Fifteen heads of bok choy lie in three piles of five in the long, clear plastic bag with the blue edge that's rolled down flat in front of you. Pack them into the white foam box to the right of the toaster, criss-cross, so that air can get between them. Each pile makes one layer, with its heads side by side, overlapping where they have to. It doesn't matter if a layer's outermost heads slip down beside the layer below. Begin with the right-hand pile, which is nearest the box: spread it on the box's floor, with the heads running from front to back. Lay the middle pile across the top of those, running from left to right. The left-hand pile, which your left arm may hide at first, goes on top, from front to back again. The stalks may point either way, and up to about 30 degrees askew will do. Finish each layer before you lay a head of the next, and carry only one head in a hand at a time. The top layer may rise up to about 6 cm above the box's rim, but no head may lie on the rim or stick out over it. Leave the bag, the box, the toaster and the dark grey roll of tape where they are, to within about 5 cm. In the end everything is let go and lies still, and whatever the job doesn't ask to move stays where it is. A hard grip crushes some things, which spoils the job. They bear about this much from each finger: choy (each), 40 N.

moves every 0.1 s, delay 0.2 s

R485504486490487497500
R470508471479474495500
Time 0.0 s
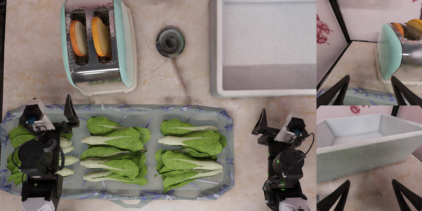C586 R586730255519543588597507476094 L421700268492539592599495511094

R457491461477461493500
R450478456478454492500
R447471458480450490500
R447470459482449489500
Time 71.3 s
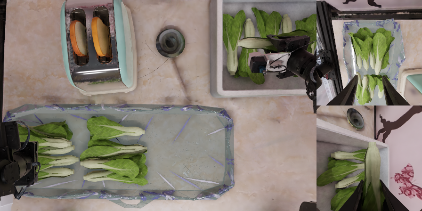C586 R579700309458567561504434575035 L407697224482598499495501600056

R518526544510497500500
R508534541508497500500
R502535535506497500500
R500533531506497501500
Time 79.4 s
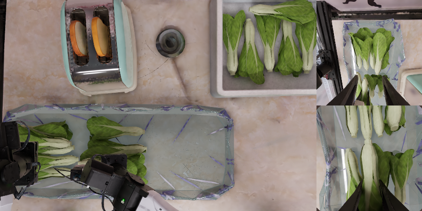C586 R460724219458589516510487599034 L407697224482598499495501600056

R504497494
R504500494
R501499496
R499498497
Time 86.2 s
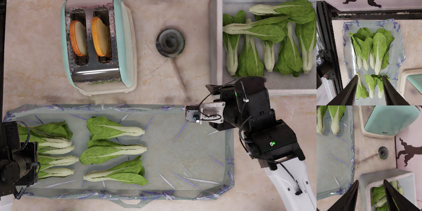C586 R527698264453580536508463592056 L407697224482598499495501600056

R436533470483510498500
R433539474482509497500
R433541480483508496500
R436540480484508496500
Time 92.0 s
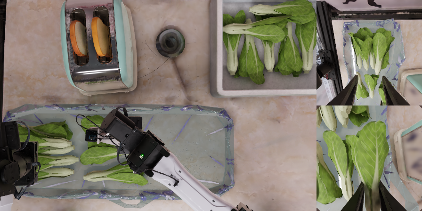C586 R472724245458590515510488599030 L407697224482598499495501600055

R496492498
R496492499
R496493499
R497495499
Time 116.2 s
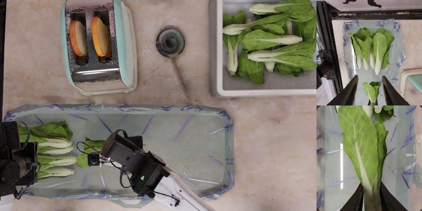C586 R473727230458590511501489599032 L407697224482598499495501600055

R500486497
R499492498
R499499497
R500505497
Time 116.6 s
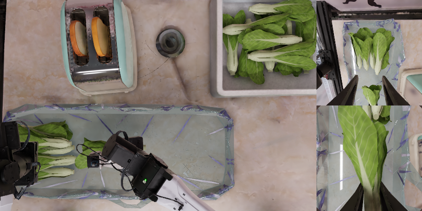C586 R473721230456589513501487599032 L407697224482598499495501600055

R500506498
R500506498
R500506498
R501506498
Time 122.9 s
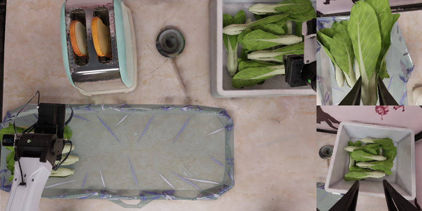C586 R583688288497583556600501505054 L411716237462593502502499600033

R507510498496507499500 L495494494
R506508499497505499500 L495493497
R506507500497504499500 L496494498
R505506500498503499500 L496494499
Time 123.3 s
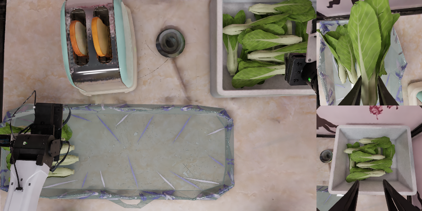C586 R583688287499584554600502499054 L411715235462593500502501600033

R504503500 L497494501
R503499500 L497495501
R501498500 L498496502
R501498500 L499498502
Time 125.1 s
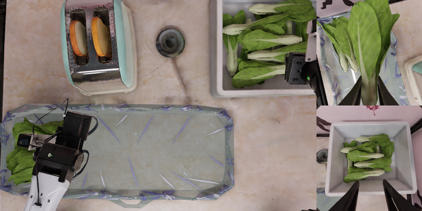C586 R584691287501585552600501496054 L431710234462592512526498596033

L582513476498523500500
R500498500 L583517479498523500500
R500498500 L584521479497524501500
L583523480498524501500
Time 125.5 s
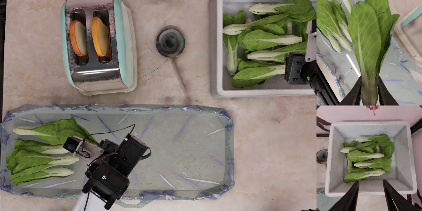C586 R584691287501585552600501496054 L459711229467592524555498584033

R500498500 L584523481499524500500
R500498500 L579529483499521499500
L573534485499519499500
L556541488499514500500
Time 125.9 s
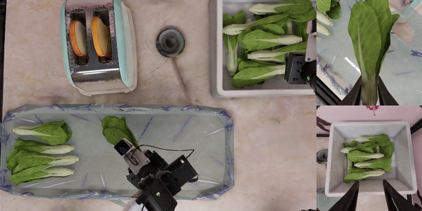C586 R584691287501585552600501496054 L487716225475592532575498566033

L544545489499511500500
L527542491498506501500
L518538493498504501500
L509528495498502501500
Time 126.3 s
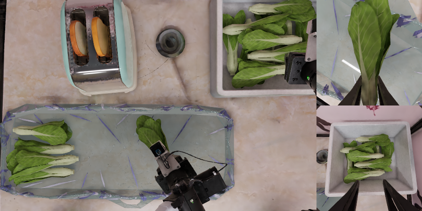C586 R584691287501585552600501496054 L502727223479592535583498555033

L504521494
L501516493498501502529
L498514492497501503529
L495513491497501505517
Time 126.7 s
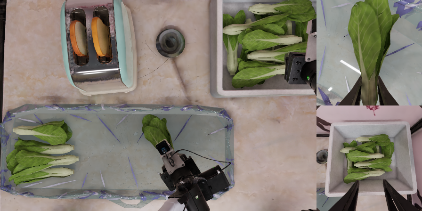C586 R584691287501585552600501496054 L504730224481592535584496555044

L494512490496501505500
R500497502501500500500 L491500489496501507500
R501496504502500499500 L489488488495501507500
R490499494503498499500 L487473489496498506500
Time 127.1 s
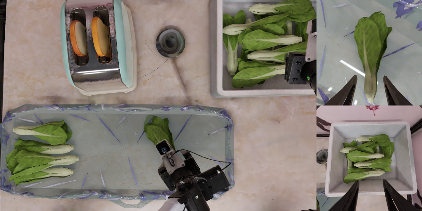C586 R584690287501585552600501496054 L503730223479592535584498555061

R480504483504496500500 L484462490497496504500
R464510465503493500500 L471459492498489502500
R454511458503491500500 L459459493499482500500
R447514453503490500505 L437470496499473500500
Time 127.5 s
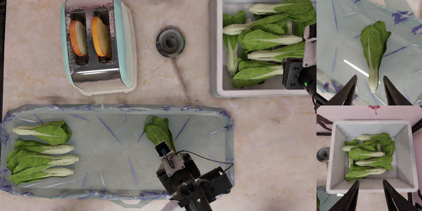C586 R580692280500585553600501499054 L502720222477591533583500556061

R446518450503491500505 L422481497498467500500
R447523447502492500500 L410492494496464502500
R449524446501492500500 L409495493496464502500
R450523447501493500500 L411496492495464502496
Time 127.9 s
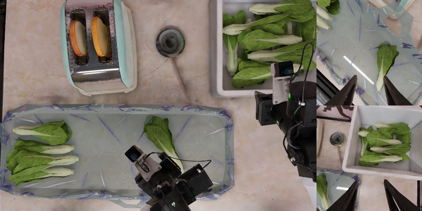C586 R563696260492584553599501514058 L480709223470591528563497577061

R450523447501494500500 L413496490495465501500
R450525446501495500500 L414496490495466501500
R451525446500495500500 L416496489494466500500
R452525446500496500500 L420496489494468500500
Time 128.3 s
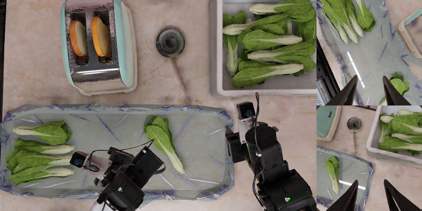C586 R545701239484584552596501527058 L451705223462591516530496595058

R452525446500496500500 L424498490494469499500
R454525448501496500500 L437500489494474499500
R456525450501496500500 L448501490494478499500
R464523457500496499500 L472504490494488498500
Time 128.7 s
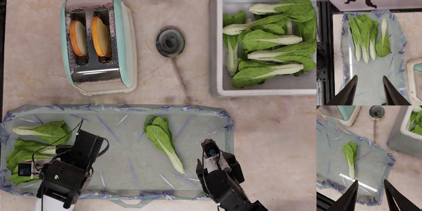C586 R528707218476584549591502541058 L424701221459591501492495600058

R469522462500495498500 L490504492495495498500
R484518480500499497500 L502504494496500498500
R495518492500502496500 L505504494496501498500
R504516501500504495500 L505504494496501498500
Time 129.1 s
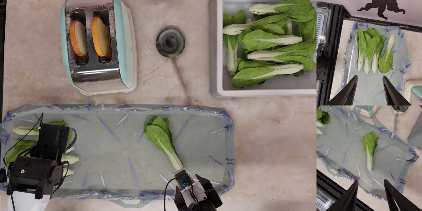C586 R516710203469583546586504551058 L416701220459591495480496598058

R505515503500504495500 L505504494496501498500
R505516503499503495500 L505504495497500498500
R505516502499502495500 L504504496497500498500
R505514501499502496500 L503504497
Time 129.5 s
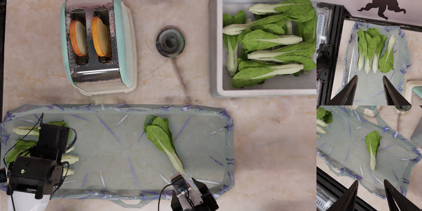C586 R516711204470583547587503549058 L416701219460591494481498598058

R503507501 L502503498
R501502501 L501503499
L501503499
L500503499
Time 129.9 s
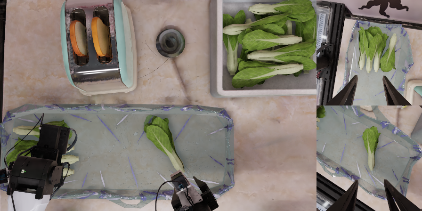C586 R517714204474584547588500548058 L417701218461592493481499598058

L500502499
L499502499
hold
hold
hold
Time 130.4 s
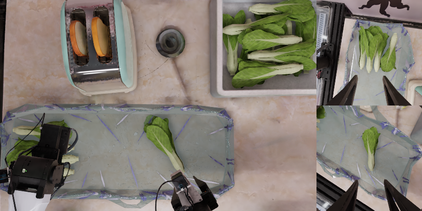C586 R517714204474584547588500547058 L417701218461592492481500598058

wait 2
R491506512502498502500 L497513507503503500495
R481512523503497504500 L495526514506507500495
R477525535503497504500 L489540515507508500491
R474532540503496504500 L485544518509508500492
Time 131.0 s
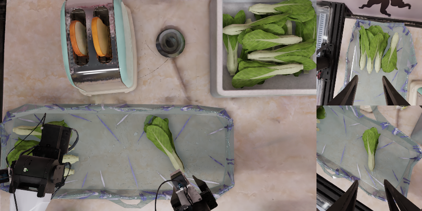C586 R516716206474584548588500547058 L417706217461592491483502599054

R476535537502496504500 L480541516509505500494
R477534532502496504500 L479536516510504500500
R480529525502497504500 L481529516509503501500
R483526520501497504500 L482525514508502501500
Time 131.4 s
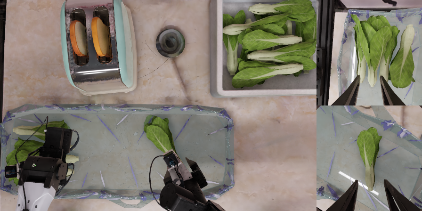C586 R511730217476584548589499546058 L412722216462592492488504599046

R486520515501497503500 L485519513506501502500
R489516512500498502500 L486516510505500502500
R492511508500498502500 L488514508503500503500
R493507505500498502500 L488514505502499503500
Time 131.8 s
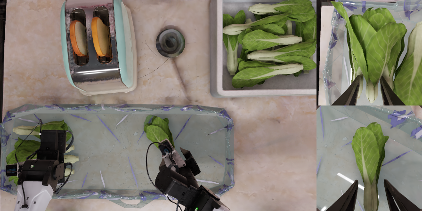C586 R508739222476584548589499546058 L409728216463593494489502599046

R494505503501498502495 L487514505502498503495
R496507501500498502495 L487515505502498503495
R497507500499498501491 L487515504502498504491
R500507498499498499491 L488515504502498504491
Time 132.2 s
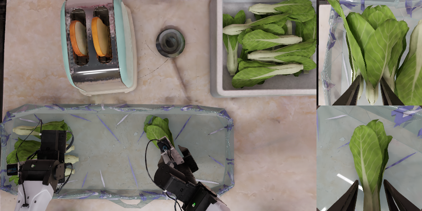C586 R507741223475584549589500546054 L409729216464593494490503600043

R502508497498498498491 L488515502502497503491
R505510495497498497491 L488515498500497503491
R508503493496498495491 L489506493497497502491
R511497491494498494491 L489497488495497502491
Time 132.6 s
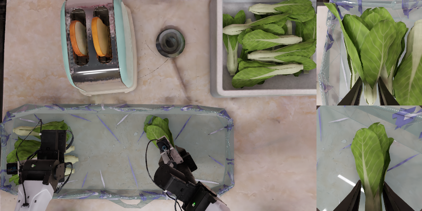C586 R506741224473583549589501546041 L409729217462593496491501600033

R512481490494498493491 L490479489495496502491
R512464490494498493491 L490461488495497503491
R503447496498498498491 L491450495499497503491
R492435505503498504491 L493445507505498503495
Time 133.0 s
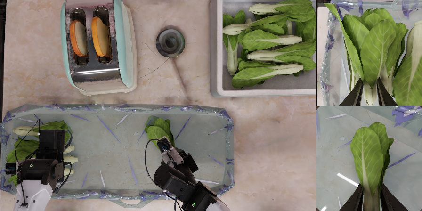C586 R509739222478586546589498546032 L408727215463593491490505599029

R491450505503498505491 L493459509507499503495
R496470502502498503495 L493475504504499503495
R500486498500498501495 L493487499502498503506
R501490498500498500495 L493489501502499503500
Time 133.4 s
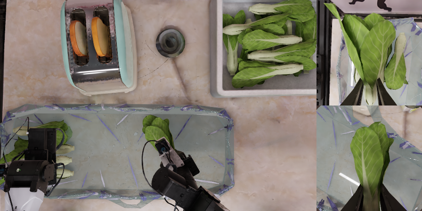C586 R507726223475584548589500546030 L408716217463593494489502599029

R499488500500498501506 L493489503504499503500
R498488501 L493489505504499503500
R496487502501498503500 L494490505505499503500
R495487503502499503500 L495491505504499502500
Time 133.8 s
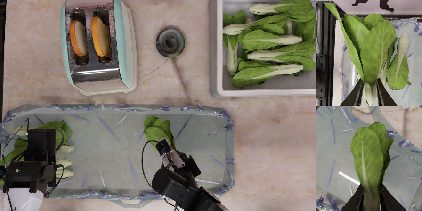C586 R508726222477586546588498547030 L407715216463592492489504599029

R496490502502499503500 L497495503
R497495502 L499498502
hold
hold
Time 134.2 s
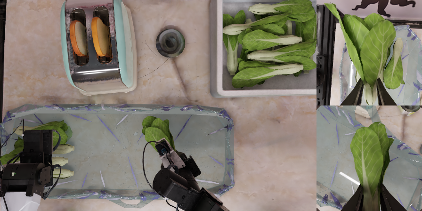C586 R507723223474584547588500548030 L406713217461592495488500599029

hold
R511492503498500498500 L511499502499512500500
R523483505497500496500 L522498503499525500500
R535465512497501496500 L537497504499538500500
R541452516498501496500 L547498503498547500500
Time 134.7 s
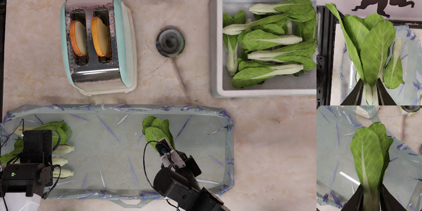C586 R509721224475585546588500548030 L408712218460592498495500600029

R544446521499502498500 L553499503498552500500
R546448523499501498500 L557501504498556500500
R551461527499502498500 L560503505499557500500
R553470530499502498500 L563505506499559499500
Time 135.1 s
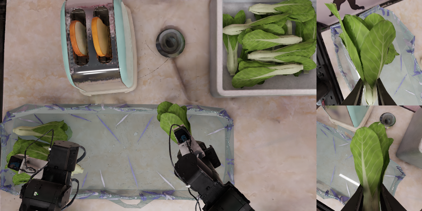C586 R522702235476583551591500542030 L423709221464591518545500590029

R557484535499504498500 L564509506499559498500
R559492538500504499500 L566511505499560498500
R560501541500505499500 L568512505500561497500
R561509544499505499500 L570511504501562497500
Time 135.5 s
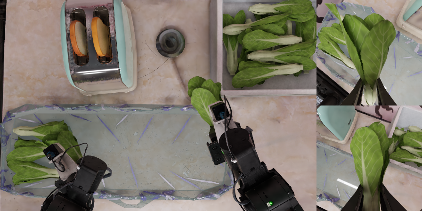C586 R541691250481581556594499533030 L441710223478592533586502550029

R560511546498505500500 L570511503501563496500
R559509548499506500500 L572510502502563496500
R559507549500506501500 L572511501501563496500
R559507548500506501500 L573513499501564496500
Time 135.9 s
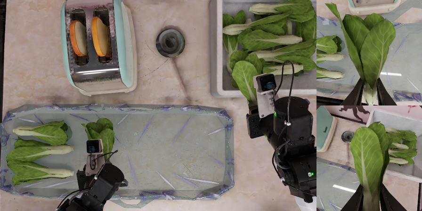C586 R565691265490581557598498520031 L459712225500592538600502494029

R560509546499506501500 L572513499501562495500
R561512545498507502500 L573509501503560493500
R560514543498507502500 L573511504504553491500
R559516543497507502500 L571514506505547490500
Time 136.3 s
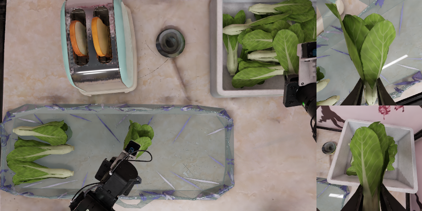C586 R586690282497579561600498508031 L477719225517594528581502442029

R551523539496506502500 L561522505504537491500
R544530536496505503500 L552526504503528491500
R529545525494503503500 L540524503502519491500
R518555519493502504500 L533521502501513491500
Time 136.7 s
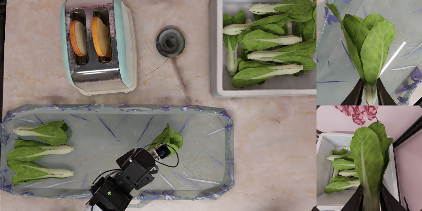C586 R607691298504577563600497498031 L491728226526595519556502417029

R506562511492500504500 L525514500500509492500
R500561510493499504500 L521513498500507493500
R497554507495499503500 L520510498500506493533
R497550504495499503500 L519508498499506493533
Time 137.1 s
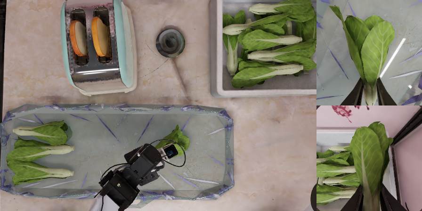C586 R612704301504582558600499495031 L494732226527595517551501414029

R496541502496499503500 L515507495498505494519
R496533502497499502500 L510506491496505496500
R496525502497499502522 L508495489495504497500
R496520502497499502522 L505484487494504498500
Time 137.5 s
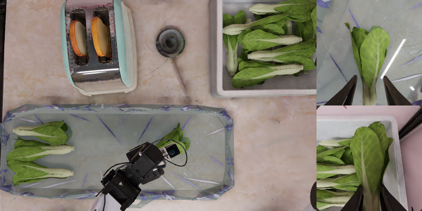C586 R611712301503583555600499495031 L495732227528594518550502413061

R496517500496499503513 L504468490495499497500
R495518498495499503500 L505454495498495495500
R494508495494499503500 L497453497500484494500
R493502491493499504500 L488460499500474494500
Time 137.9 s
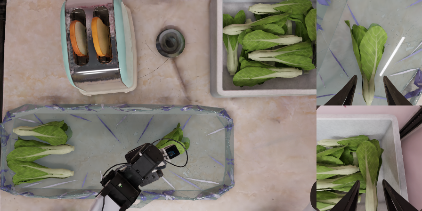C586 R612711301503583556600499495051 L494725226527595517551501414061

R493487489494498503500 L474476496499463496500
R492477487495497503500 L466487495499455496500
R485475481496492502500 L458496492499450496500
R479475477497487502500 L452502490498447497500
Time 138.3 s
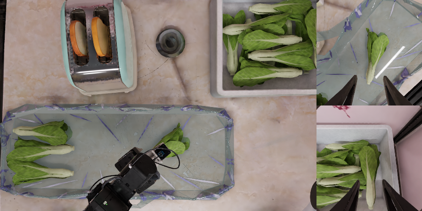C586 R611701301504581558600499496051 L486712226523593529575502433061

R462486465496477501500 L453502490498446497500
R448486457498470501500 L453502491499446497500
R431495448498461501500 L452503490500446497500
R420499450499455501500 L451503488500447498500
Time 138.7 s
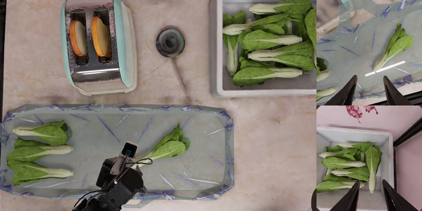C586 R606694292495583556599498511051 L470711223506593537598502479061

R413507451499451501506 L451503488500447498500
R412512451498451502506 L450503489500446498500
R415515447496452502505 L450503489500446499496
R417514445496452502500 L451502489500446499500
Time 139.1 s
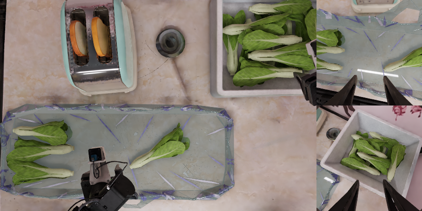C586 R585692276473583549585497552056 L454709219487592537596502529061

R418515444496452502500 L452500489500447499500
R419518442496452502500 L454498490501448498500
R421524442496453502500 L455498490501449499500
R424528442496453501500 L456499490500449499500
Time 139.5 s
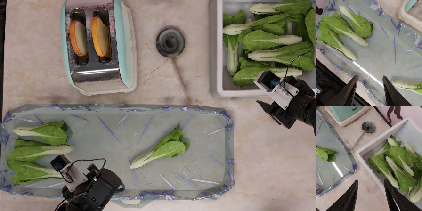C586 R562694263455584532552495585058 L437708215470592527567500574058

R426533442495454501500 L458500491499452500500
R428535442495454501500 L461501491498454500500
R432538442494457501500 L467502492498462500500
R436541443492459501500 L472502493498468499500
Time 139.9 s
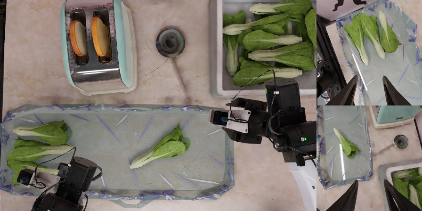C586 R539701250447584509506493600058 L423707211461592510522498597058

R446542450489466500500 L485503495498480499500
R455540456488472499500 L495503497498490499500
R474530468489483499500 L502505498497497499500
R488519478491491499500 L502505498497498499500
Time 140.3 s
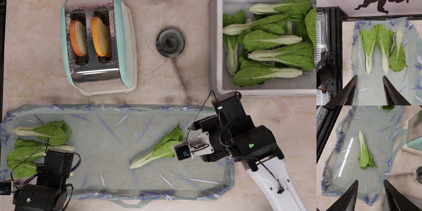C586 R520710237449585488468494595058 L416706209459591501497497600058

R497511485492496500500 L502505498497499499500
R499510487491498499500 L502505498497499499500
R499510487491499499500 L502505498497499499500
R499510487491499499500 L502504498497499499500
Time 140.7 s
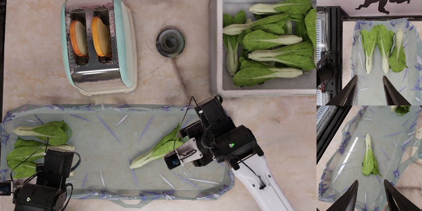C586 R517712235450585484461495592058 L416706209459591501497498600058

R500510488492499499500 L502503498
R501508490493500499500 L502502499
R501505493495500499500 L502501499
R501503495497500499500
